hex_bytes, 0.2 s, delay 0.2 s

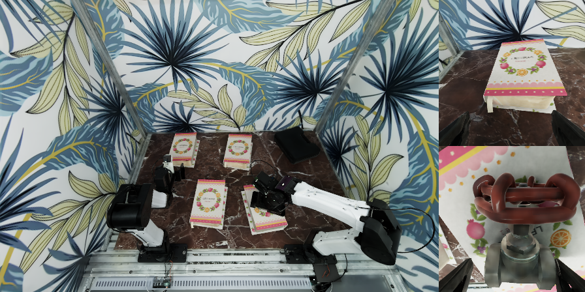R 176 790 302, -11 99 12, 96 14 -25, 92. L -263 788 531, -2 32 95, 100 3 1, 93. Camera 879, -2 77 64, 100 3 0

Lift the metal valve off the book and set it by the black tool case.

7FD8028047F77FA810000800800800800800800000
